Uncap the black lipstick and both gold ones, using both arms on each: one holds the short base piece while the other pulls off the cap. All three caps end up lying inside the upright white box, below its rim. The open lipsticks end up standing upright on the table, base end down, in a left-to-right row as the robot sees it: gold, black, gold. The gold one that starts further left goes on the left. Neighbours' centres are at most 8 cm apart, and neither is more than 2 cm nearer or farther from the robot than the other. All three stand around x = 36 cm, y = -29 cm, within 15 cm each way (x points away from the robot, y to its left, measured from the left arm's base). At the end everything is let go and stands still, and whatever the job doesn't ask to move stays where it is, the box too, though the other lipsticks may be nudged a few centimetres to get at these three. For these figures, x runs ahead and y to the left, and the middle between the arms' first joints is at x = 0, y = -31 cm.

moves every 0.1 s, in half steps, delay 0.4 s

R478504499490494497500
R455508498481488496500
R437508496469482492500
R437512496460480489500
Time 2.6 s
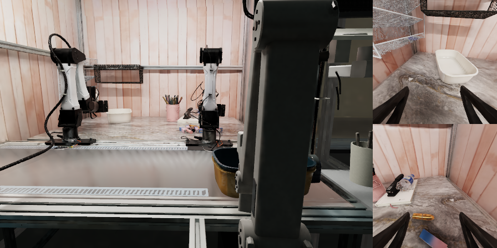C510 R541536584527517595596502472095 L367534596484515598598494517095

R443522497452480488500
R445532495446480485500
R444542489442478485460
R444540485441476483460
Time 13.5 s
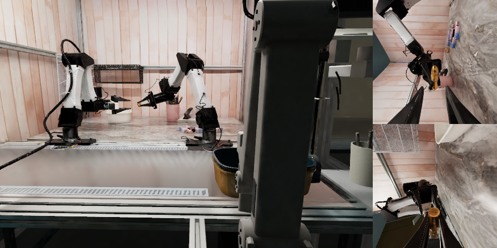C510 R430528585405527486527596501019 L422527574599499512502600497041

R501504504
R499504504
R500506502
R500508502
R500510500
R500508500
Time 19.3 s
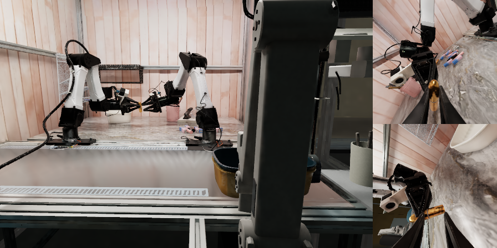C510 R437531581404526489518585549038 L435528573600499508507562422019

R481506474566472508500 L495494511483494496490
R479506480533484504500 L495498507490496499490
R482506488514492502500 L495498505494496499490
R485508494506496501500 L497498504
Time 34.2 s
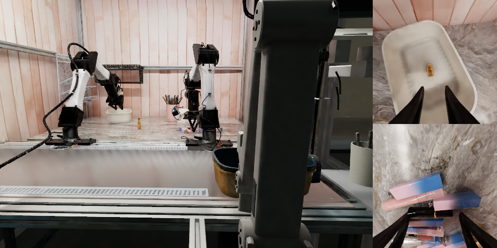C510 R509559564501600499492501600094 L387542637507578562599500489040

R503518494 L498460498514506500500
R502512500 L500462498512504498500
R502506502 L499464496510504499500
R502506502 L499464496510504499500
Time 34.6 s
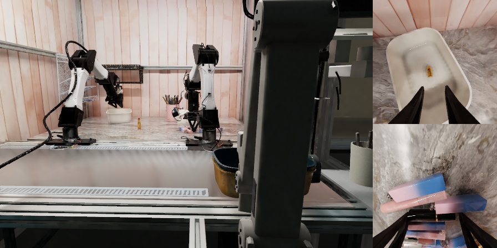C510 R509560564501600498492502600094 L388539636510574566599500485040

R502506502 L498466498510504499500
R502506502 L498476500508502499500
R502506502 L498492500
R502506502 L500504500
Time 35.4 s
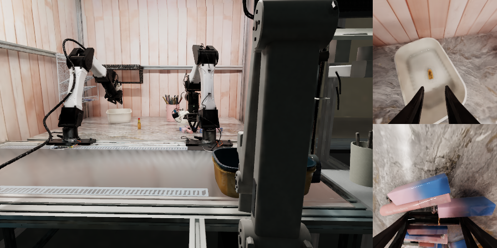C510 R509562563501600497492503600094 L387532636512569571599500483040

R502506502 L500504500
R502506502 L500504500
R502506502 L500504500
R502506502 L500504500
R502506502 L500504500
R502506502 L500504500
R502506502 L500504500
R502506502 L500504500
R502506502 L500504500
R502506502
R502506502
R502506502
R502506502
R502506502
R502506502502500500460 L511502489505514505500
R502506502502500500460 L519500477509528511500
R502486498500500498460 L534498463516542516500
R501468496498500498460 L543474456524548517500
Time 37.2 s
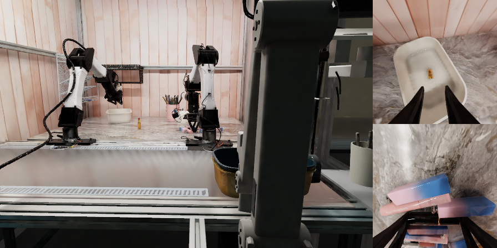C510 R509562563501600497492503600094 L387533636512570571599500483040

R499438496499500508460 L551448459535552518500
R498410500498502516490 L556434463540554517500
R483388510503502526490 L558438466540552515500
R469380512504502530490 L560450466536550514500
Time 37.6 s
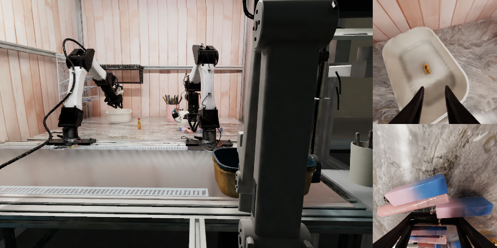C510 R509562563501600498492502600078 L389540631517572567596504472040

R464396503502500528490 L553458471532542510500
R447412499498500531490 L552460467534544512500
R436420500496502533490 L557458458536548512500
R421428510499504536490 L562456452538552513500
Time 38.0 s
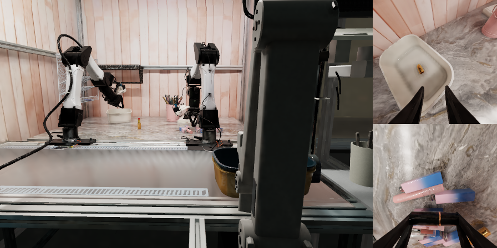C510 R508553564495600497492503600078 L394536624527566570587515453040

R409438516499504540490 L566452449540554513500
R403452516497506541490 L566452451544554511500
R402460519495506541490 L564456449544554511500
R400460525497508543490 L564458447544554511500
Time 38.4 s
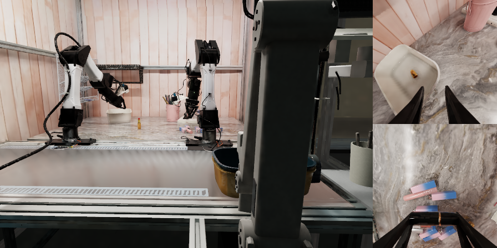C510 R502542567482598497492502600078 L400536617537561570575525438040

R397456531500508544490 L566458445545554508500
R396452536502508544490 L565456443545554508500
R394452538502508544490 L565458441547554506500
R392452536504508546490 L563458442547552506500
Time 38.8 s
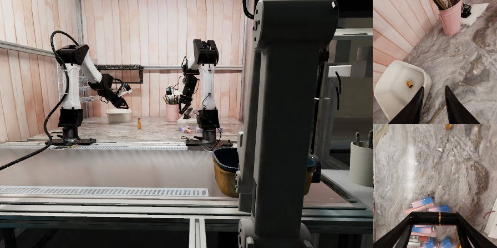C510 R491538568468595496492502600078 L407534610549554568559537428040

R391452534504508546490 L563462440547552504500
R395452532504508546490 L563464440549552504500
R399454531502506546490 L561464438549552502500
R411458530502506546490 L557466440550550500500
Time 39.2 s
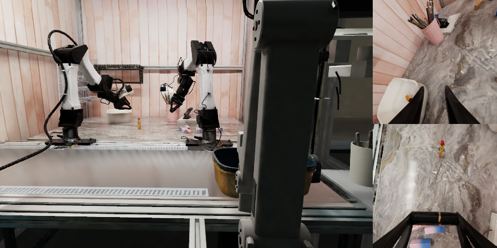C510 R478536571453588495494503600078 L414533602562546563539551423040

R420462524500506546490 L553466443550550498500
R432464517500506548490 L546466448552550497500
R437466512500504548490 L542470452550550496500
R443466511502502548490 L539478455550550496500
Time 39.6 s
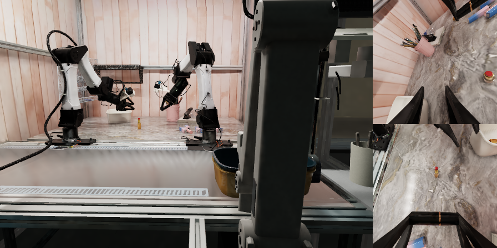C510 R465533574438578496496502600078 L422532594575538554520565427040

R447458515504502548490 L535488457546548494500
R451456514506502548490 L531492458546548494500
R457454514506502548490 L525492460545548492500
R459454511506500550490 L521490463547548490500
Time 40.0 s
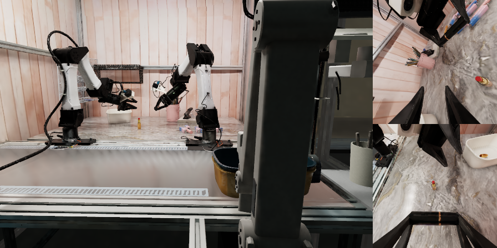C510 R457533576425566497500504600078 L427529588585527544506580440040

R461450511508500549490 L520488465547548488500
R461448513510498543490 L517484472549546486500
R463450513511498535490 L513478476550544482500
R469452512509498527490 L511474478550542482500
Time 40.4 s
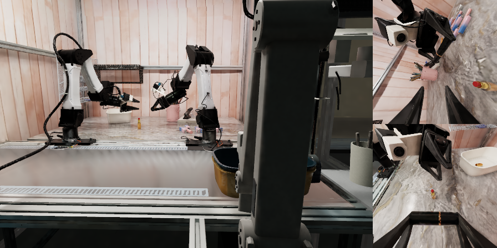C510 R452534577415552499503506600078 L432529583594518530496590457040

R479458507508496519490 L509476477550540480500
R485464506508496513490 L509476477538530485500
R488470504505496511490 L509478477525520491500
R490474503505496509490 L506478481513512494500
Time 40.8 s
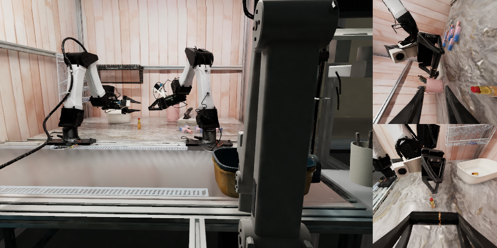C510 R448532577407537502504506600078 L435531579599507510495597477040

R490476501505496507490 L504484487506506497500
R492478501505498505490 L503490492
R492484501504498503490 L503494494
R494486503 L503496494
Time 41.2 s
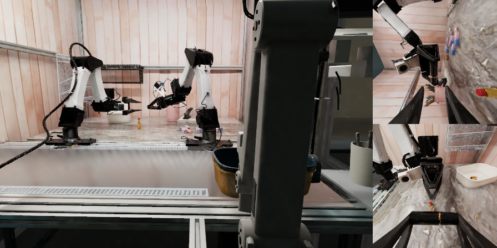C510 R447530578406533502504505600078 L436530577600500498500600495040

R499488504 L503496494
R499490504 L501496496
R499492504 L501496496
R501492504 L501496496
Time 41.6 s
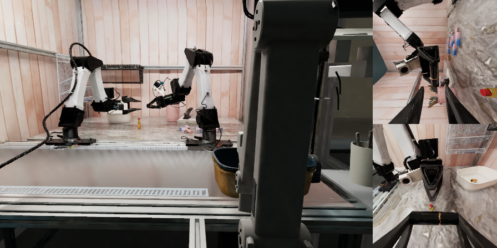C510 R446529578405531501502504600078 L436528577600499497501600498040

R500496502 L502496498
L502496498
hold
hold
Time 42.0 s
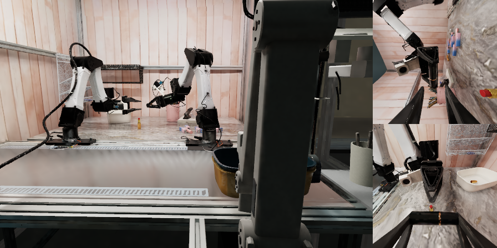C510 R446528578405530501502503600078 L436528577600499496501600497040

hold
hold
hold
L516502498
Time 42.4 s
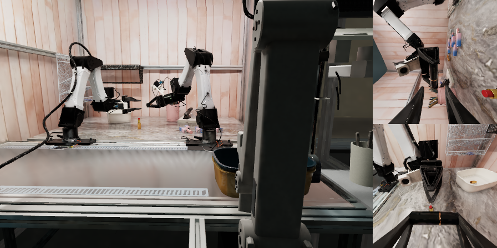C510 R446528578405530501502503600078 L436528576600499496501600497040

L533500494
L542500495
L540498501500496500500
L530498510500492500500
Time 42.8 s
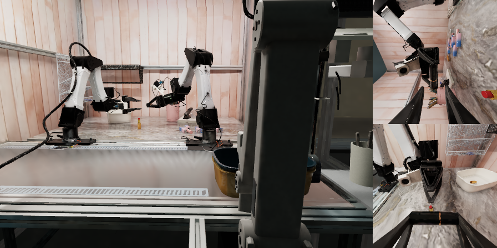C510 R446528578405530501502503600078 L436528576600499496501600496040

L526496517502492500500
L522494517502492500500
L521492520504492499500
L518492518506494499500
